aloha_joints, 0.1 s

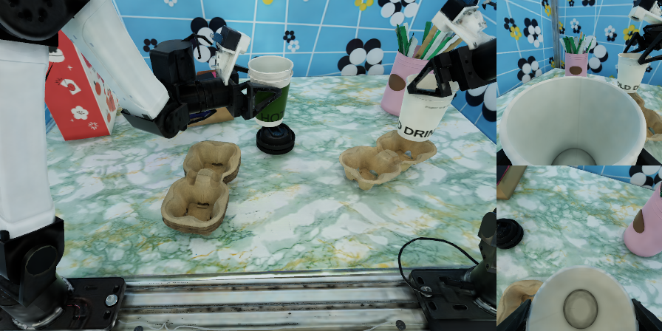R joints -17 67 49 -34 -31 -33, 317 -317 183, 66 33 -68, 43 -90 -2, 88. L joints -28 114 46 67 40 0, 371 -14 160, 37 -93 -2, -93 -37 2, 82. Camera -183 27 427, 75 0 -66, -2 -100 -1
[-0.480, 1.991, 0.804, 1.166, 0.698, 0.006, 0.87, -0.305, 1.174, 0.855, -0.593, -0.549, -0.571, 0.93]

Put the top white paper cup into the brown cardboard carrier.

[-0.480, 1.991, 0.804, 1.166, 0.698, 0.006, 0.83, -0.325, 1.166, 0.812, -0.565, -0.589, -0.605, 0.92]
